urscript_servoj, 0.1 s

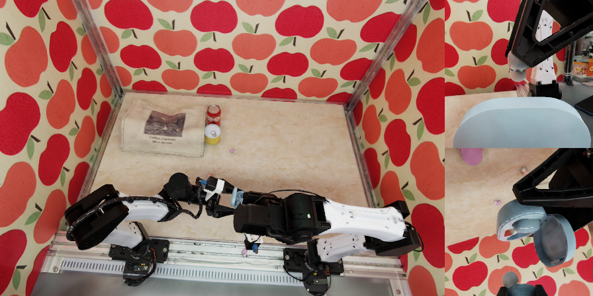R joints 92 74 86 -81 41 -94, 101 -51 290, 65 30 -70, -9 94 33, 20. L joints -50 77 18 66 48 -6, 111 -23 218, -15 -99 9, -99 15 1, 58. Camera -182 24 974, 54 1 -84, 6 -100 2
servoj([1.6095, 1.2883, 1.5037, -1.4092, 0.7172, -1.6382]) # right
rq_move(200) # right
servoj([-0.8640, 1.3363, 0.3227, 1.1481, 0.8461, -0.1119]) # left
rq_move(95) # left

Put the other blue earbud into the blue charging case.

servoj([1.5849, 1.2645, 1.4446, -1.3353, 0.7052, -1.6718]) # right
rq_move(210) # right
rq_move(131) # left
